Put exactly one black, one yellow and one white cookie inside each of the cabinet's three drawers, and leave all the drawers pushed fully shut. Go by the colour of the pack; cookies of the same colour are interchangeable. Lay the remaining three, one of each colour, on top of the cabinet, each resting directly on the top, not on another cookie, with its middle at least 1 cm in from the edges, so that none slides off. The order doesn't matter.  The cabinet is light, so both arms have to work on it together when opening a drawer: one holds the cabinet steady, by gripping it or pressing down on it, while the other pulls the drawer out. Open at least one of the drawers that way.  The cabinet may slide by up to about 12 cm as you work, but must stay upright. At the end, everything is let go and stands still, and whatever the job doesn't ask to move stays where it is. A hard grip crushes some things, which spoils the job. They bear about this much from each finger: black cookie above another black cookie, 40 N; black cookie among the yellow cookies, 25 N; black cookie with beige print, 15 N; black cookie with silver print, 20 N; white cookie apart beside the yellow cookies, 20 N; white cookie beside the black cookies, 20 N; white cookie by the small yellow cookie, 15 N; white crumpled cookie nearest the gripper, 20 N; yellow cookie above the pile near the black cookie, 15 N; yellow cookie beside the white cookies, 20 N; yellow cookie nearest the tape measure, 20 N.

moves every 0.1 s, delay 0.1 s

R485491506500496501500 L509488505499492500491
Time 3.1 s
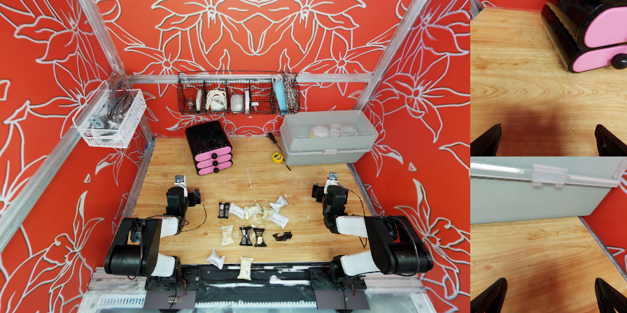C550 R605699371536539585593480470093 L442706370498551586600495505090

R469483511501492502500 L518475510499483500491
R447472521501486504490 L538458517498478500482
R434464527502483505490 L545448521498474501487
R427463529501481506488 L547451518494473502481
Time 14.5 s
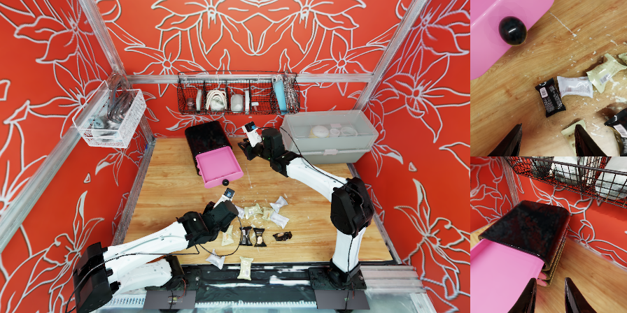C550 R511660399441537572578502563031 L485688331520575563580524446053

R584504460494521501500 L500526443483563521500
R583503459495521501500 L497527442483563521500
R583508457494521500500 L494526441483562519500
R583515456492521499500 L492524440482562518500
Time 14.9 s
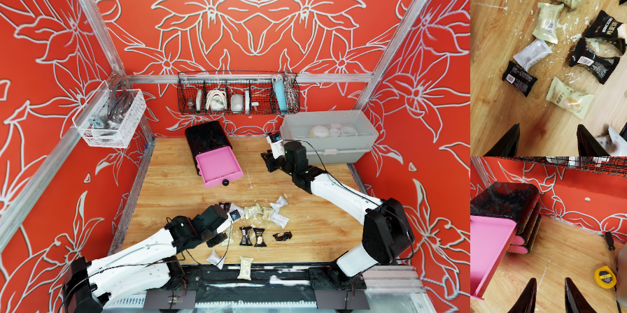C550 R535662386457541580589503546031 L482695316530589535532525409055

R582520454490520498500 L491521441482561516500
R582524453489519497500 L490519441482560515500
R581526451489519497500 L491515446483554512500
R579529449488518496500 L492513451484548511500
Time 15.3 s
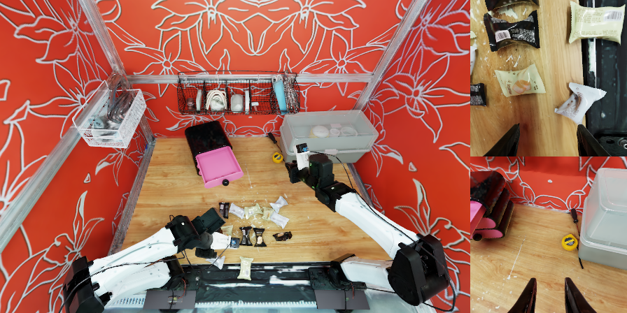C550 R561665374474547585596504527031 L477701302524597506476511404055

R576532448487517496500 L497506467488531506500
R574534447486516496500 L500501482492515502500
R570537446485513496500 L503497491495505499500
R566539445484510496500 L505496494496502498500
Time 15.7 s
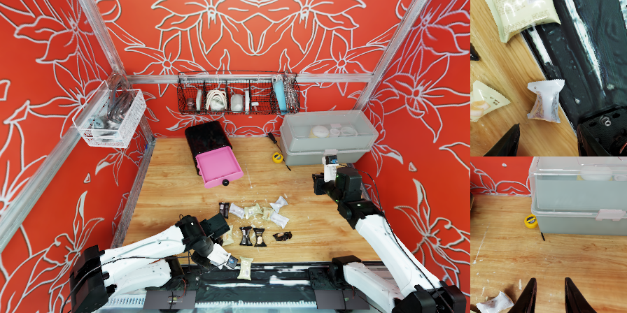C550 R588670361496553585600501504031 L475704295516599494455502411055

R555536453485510498500 L506496494496502498500
R544533461486509500500 L505496495496502498500
R519526474490504502500 L505496495496502498500
R502520483493499502500 L505496494496502498500
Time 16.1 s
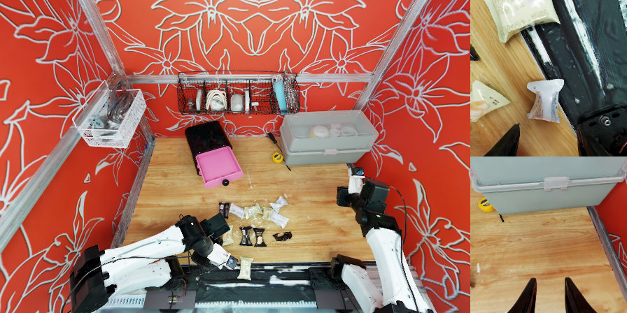C550 R607676351512561578599498486031 L475704295516599494454502411055

R493515488495497502500 L505496495496502498500
R492512490496497502500 L505496497497501498500
R493511490497497503500 L504497499
R493511491497497503500 L502499499
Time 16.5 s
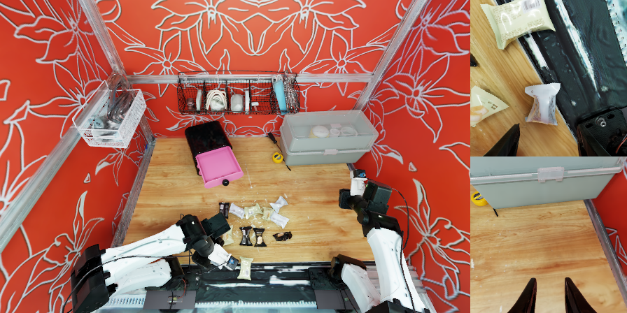C550 R607677350510563577599498488031 L477703294518598490453500412055

R494509492498498502500
R496506495
R499503497
hold
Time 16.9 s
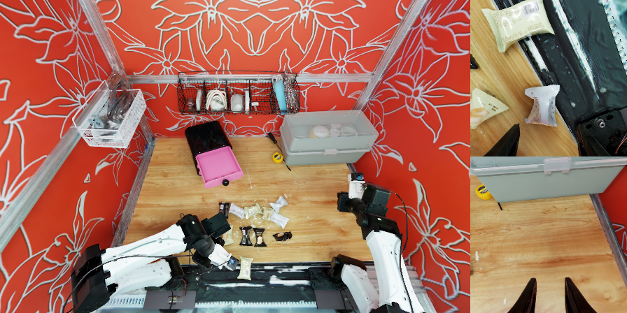C550 R605679348508564576599499490031 L477703294518598490453499412055

hold
hold
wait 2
L506509508503503497500
L513517515504506495500
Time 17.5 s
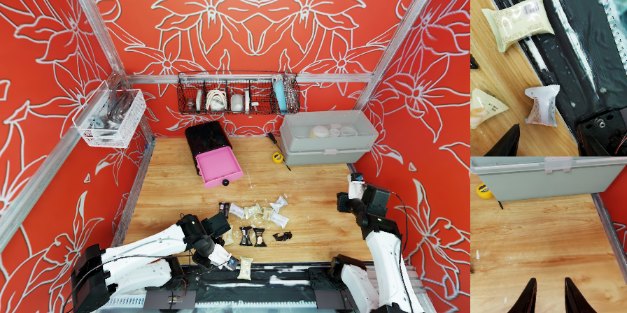C550 R605680348508565576600500490031 L477703294518598490453500412055

L514527515504505495500
L511532512504503495500
L501532502501501499500
L493530497499500502500
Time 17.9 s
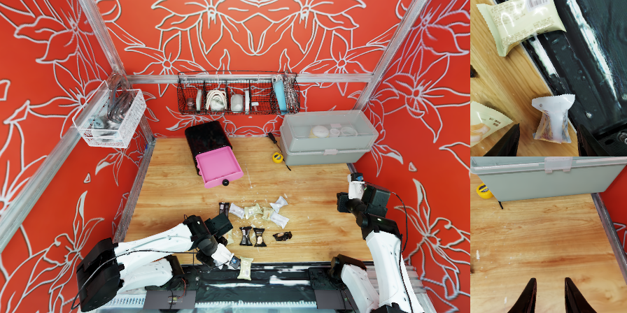C550 R605680348508565576600500490031 L479712296519598491449502414055

L493521497498500502495
L496513498499500501495
L499505501500500499495
L500504500500500499495
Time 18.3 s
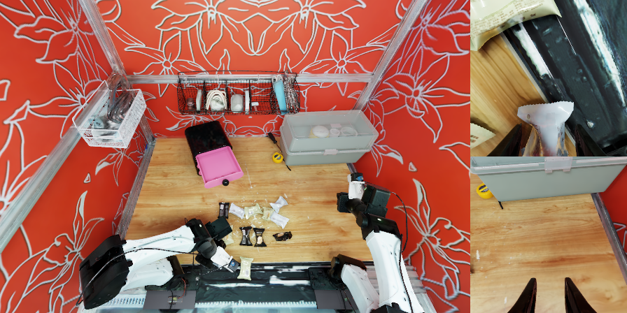C550 R605680348508565576600500490031 L478716296517598490449500414050

L499504499500500500495
L498504499500500500495
L497504498499500501495
L498503499499500501495
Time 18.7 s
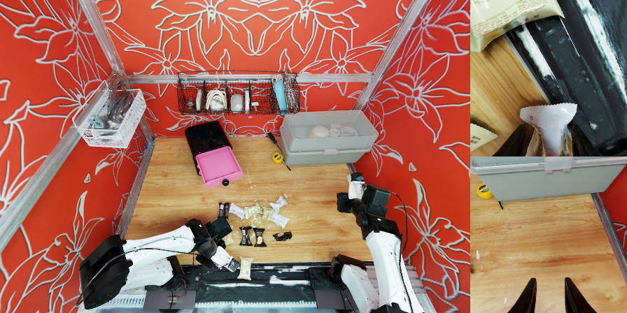C550 R605680348508565576600500490031 L477716296517598490449500414043

L499501500500500500495
L499501500500500500495
L500500500500500500495
L500500500500500500495
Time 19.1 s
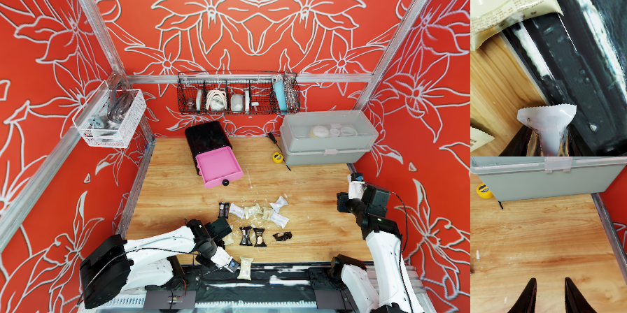C550 R605680348508565576600500490031 L477717296517598490449500414035

L500499500500500500495
L500499500500500500495
L500500500500500500495
L500500500500500500495
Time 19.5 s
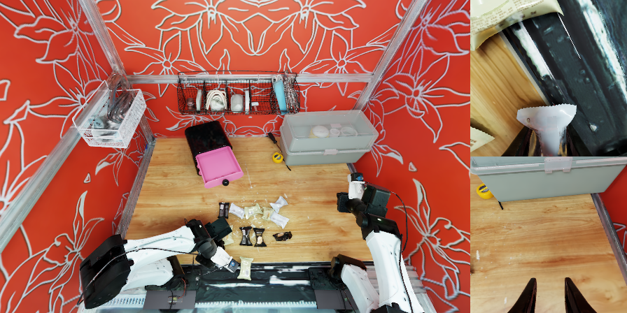C550 R605679348508564576600499490031 L477717296517598490449500414034

L499490499500500500509
L497480498
L499468499
L503459502
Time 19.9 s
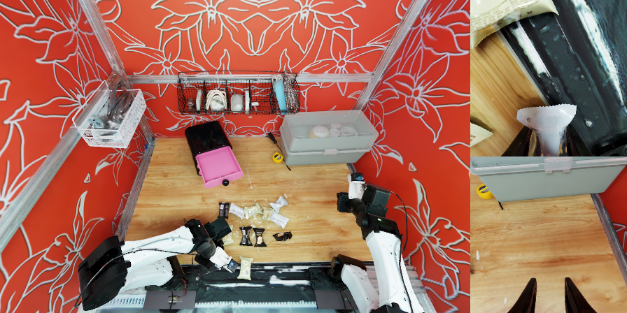C550 R605679348508564576600499490031 L477713295517598490449500414034

L502470501
L498484499
L495495496
L496496498
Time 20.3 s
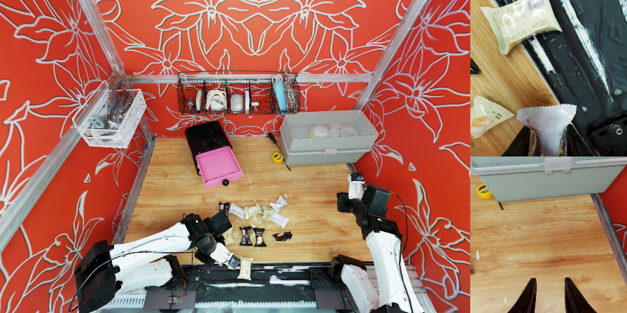C550 R605679348508564576600499490031 L478707296517598490449500414034

L499496499
L500496500
L502495501
L502496502
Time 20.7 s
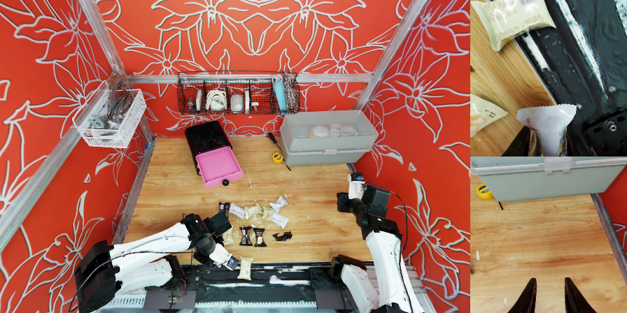C550 R605679348508564576600499490031 L477706296516598489449499414034

L502497502
hold
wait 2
L500487514501497500500
L499474528502494500500
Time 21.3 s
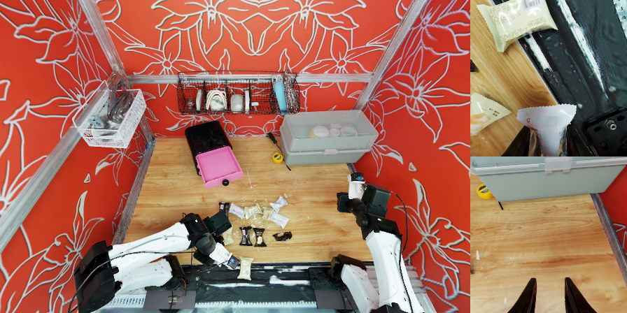C550 R605679348508564576600499490031 L477705296517598490450500413034

L499457547503489500500
L497450556503486501500
L493449561502484503500
L491451562502483504500
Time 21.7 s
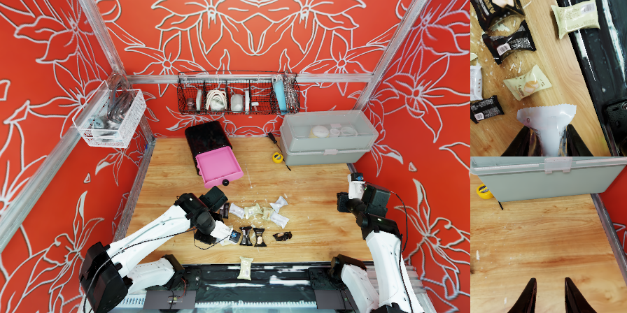C550 R605679348508564576600499490031 L479685319523597501470508405034

L489455565502481504500
L488458567503479503500
L486462572506477501500
L486466575508476500500
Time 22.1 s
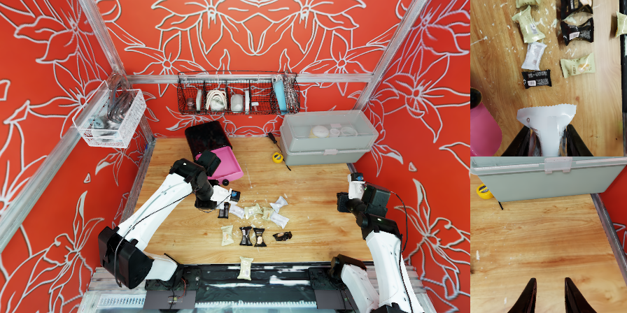C550 R605679348508564576600499490031 L478670341524596512489515402034

L484472580509473500500
L484477584510472499500
L482487589509471499500
L480495592508471499500
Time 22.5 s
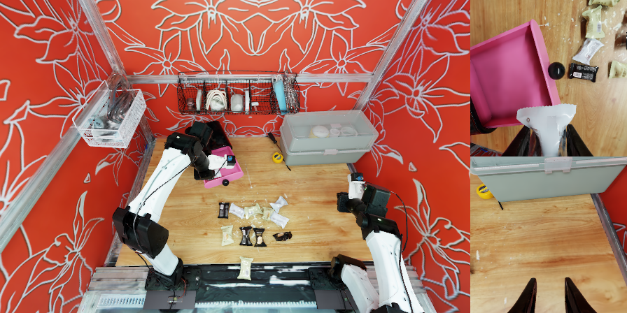C550 R605679348508564576600499490031 L473658370521593530519526405034

L485520577506477500500
L490541561503483500500
L493553534498491502500
L495554523495495503500
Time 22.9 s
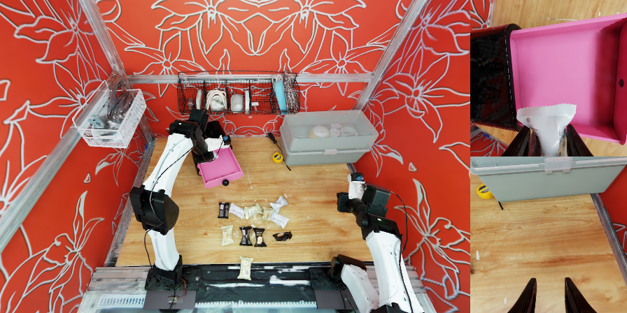C550 R605679348508564576600499490031 L470666385517593534532527409034

L493549518493497504500
L492545517492497504500
L493533514495498503500
L495520510498498503500
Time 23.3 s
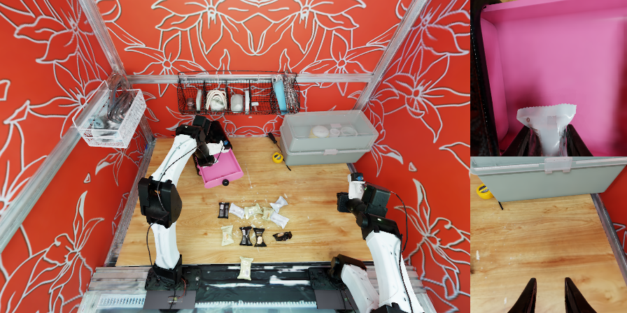C550 R605679348508564576600499490031 L468679388514596525534519408034

L498508508
L499506507
L499506507
L499506507
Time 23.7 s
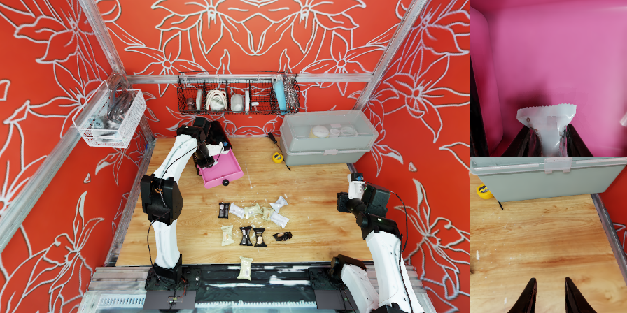C550 R605679348508564576600499490031 L467679389513596525534519408034

L499506506
L500506504
L500506502
L501505500
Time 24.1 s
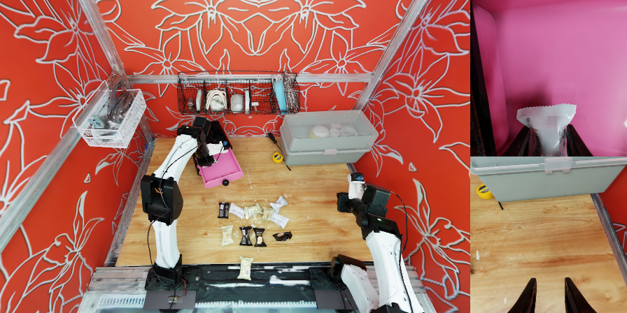C550 R605679348508564576600499490031 L467680390512596527534521408034

L501503499
hold
hold
L500501499499500499531
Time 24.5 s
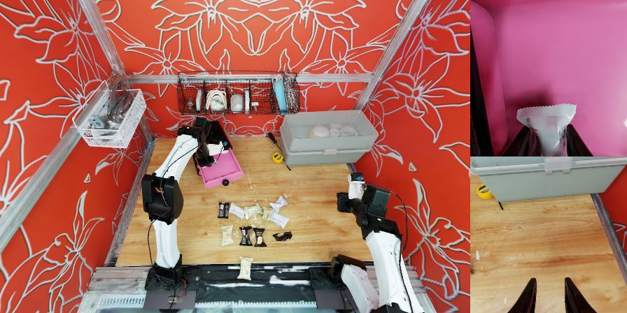C550 R605679348508564576600499490031 L467681391511596527534521409034

L500501499499500499531
L500501499499500499517
L501501498
L501501498
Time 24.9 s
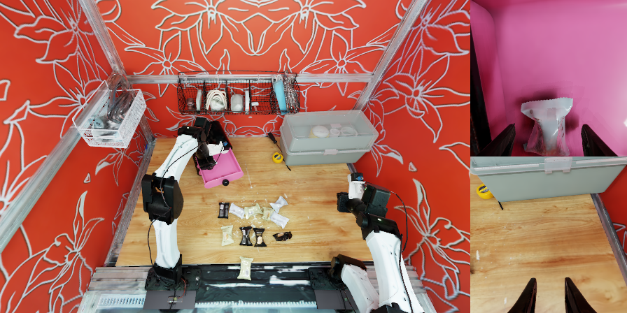C550 R605679348508564576600499490031 L467681391511596527534521408064

L501501498
L496482495503501499500
L491462492507501498500
L489441486509499498500
L488421481512497497500
L493423461510488494500
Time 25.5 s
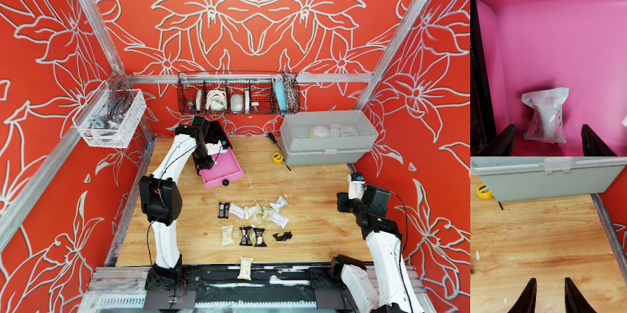C550 R605679348508564576600499490031 L465669388513594532536525410064

L498437439505480492500
L503467417495474492500
L508489409489470493500
L513507410487468493500
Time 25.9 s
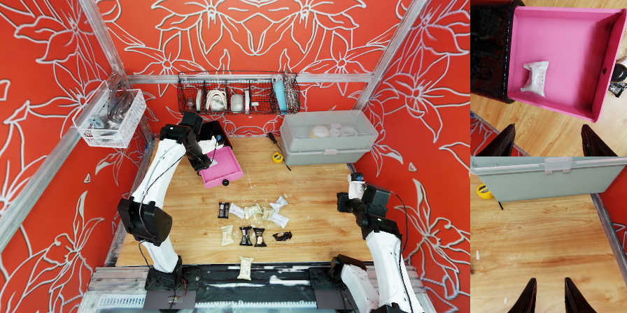C550 R605679348508564576600499490031 L467658367514593533554520418065

L514514414489466493500
L517517419492464492500
L520518424494463492500
L525523430495462494500
